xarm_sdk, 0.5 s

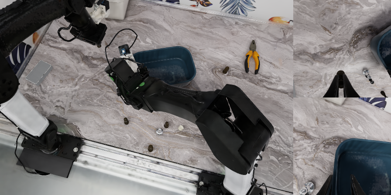R 308 93 89, 73 25 -63, 44 -88 17, 29. L 356 236 151, 22 -5 -97, -18 -98 1, 10. Camera -49 -50 722, 39 11 -92, 25 -97 -1
right.set_servo_cartesian([308.1, 93.1, 89.0, 165.3, -49.1, 38.0])
right.set_gripper_position(261)
left.set_servo_cartesian([356.4, 235.9, 150.5, 179.3, -13.2, -10.5])
left.set_gripper_position(88)

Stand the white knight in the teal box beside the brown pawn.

right.set_servo_cartesian([277.0, 53.4, 112.1, 171.1, -43.3, 33.5])
right.set_gripper_position(274)
left.set_servo_cartesian([364.0, 201.4, 138.8, 179.7, -13.1, -6.2])
left.set_gripper_position(0)
